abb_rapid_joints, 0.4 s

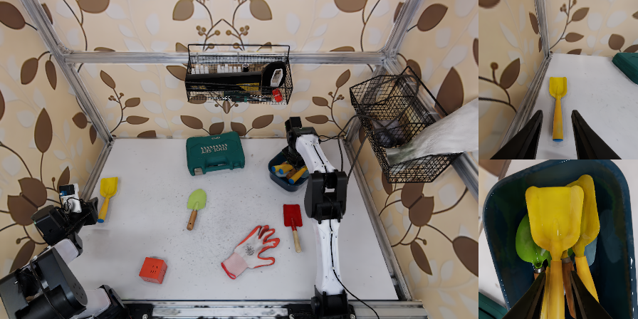R joints 5 141 129 -63 12 60, 540 -290 64, 29 -17 -94, -82 -56 -15, 36. L joints 38 75 25 22 28 13, 325 459 127, 92 10 -39, 12 -99 1, 46. Camera -132 -63 889, 64 1 -76, 0 -100 -1
T_ROB_R: MoveAbsJ [4.9,141.0,129.2,-62.9,11.9,60.1], vmax, fine, tool0;
T_ROB_R: g_MoveTo 35.5;
T_ROB_L: MoveAbsJ [37.8,75.1,25.1,22.0,28.3,13.0], vmax, fine, tool0;
T_ROB_L: g_MoveTo 45.9;

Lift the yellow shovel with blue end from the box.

T_ROB_R: MoveAbsJ [4.4,141.8,128.3,-60.5,11.7,59.8], vmax, fine, tool0;
T_ROB_R: g_MoveTo 34.9;
T_ROB_L: g_MoveTo 46.4;
